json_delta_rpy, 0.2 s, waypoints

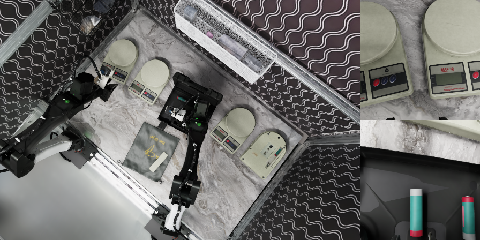R 440 10 57, 2 62 -78, 94 26 23, 22. L 336 321 152, 70 1 -71, 1 -100 0, 35. Camera 309 -103 1096, 10 8 -99, 64 -77 0

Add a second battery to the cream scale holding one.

{"right": {"position": {"x": 3.1, "y": 21.6, "z": -27.5}, "rotation": {"roll": -0.1, "pitch": 0.0, "yaw": -0.6}}, "left": {"position": {"x": 0.1, "y": 0.1, "z": 0.5}, "rotation": {"roll": -0.7, "pitch": 0.0, "yaw": 0.3}, "grip": 0.38}}
